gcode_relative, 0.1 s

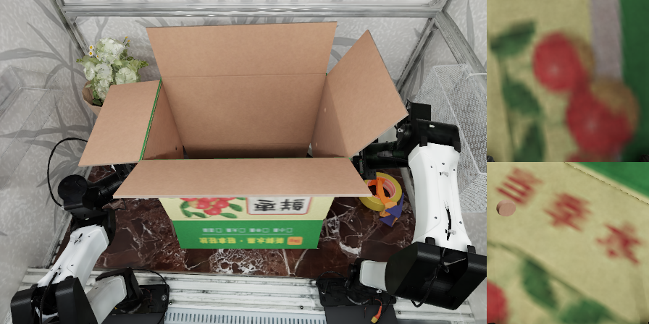R 251 -232 286, 33 75 -57, -88 2 -48, 93. L 265 195 284, 49 -87 9, -15 1 99, 92. Camera -143 -19 878, 56 1 -83, -3 -100 -3

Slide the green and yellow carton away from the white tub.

T1 G91 G1 X0.5 Y-1.4 Z-3.2 A-0.4 B-0.4 C-0.3 S93.4
T2 G91 G1 X0.1 Y-0.5 Z-2.3 A0.1 B-0.5 C0.0 S92.7
